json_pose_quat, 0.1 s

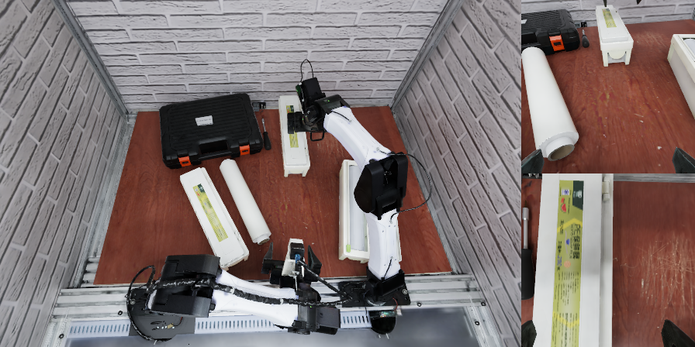R 527 -145 150, 52 -2 -85, 0 -100 3, 97. L 102 -54 140, 93 -10 -34, -11 -99 -2, 97. Camera -98 44 878, 51 -3 -86, -4 -100 1
{"right": {"position": [0.527, -0.145, 0.150], "rotation": [0.013, 0.963, 0.006, 0.269], "gripper": 0.097}, "left": {"position": [0.102, -0.054, 0.140], "rotation": [0.025, 0.818, -0.052, 0.572], "gripper": 0.097}}

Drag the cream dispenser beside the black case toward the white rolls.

{"right": {"position": [0.543, -0.132, 0.143], "rotation": [0.004, 0.959, 0.002, 0.283]}}
